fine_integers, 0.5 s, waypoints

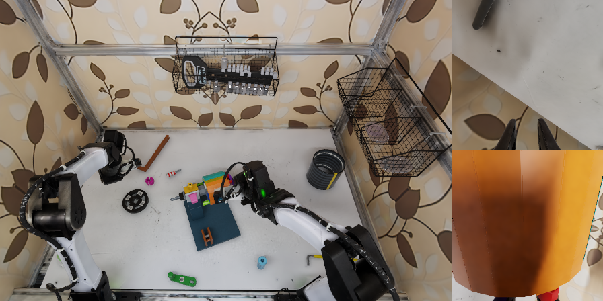R 358 -94 151, 68 41 -61, 59 20 78, 20. L 416 402 87, 19 48 -85, -81 -41 -42, 20. Camera -112 -78 901, 63 3 -78, 2 -100 -2
35785,-9412,15084,13866,21066,11179,1980,41573,40164,8707,-22654,12703,985,2032

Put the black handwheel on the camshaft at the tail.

35295,-8560,15195,13644,21327,11569,0,39455,37362,4390,-25668,14953,2198,1896
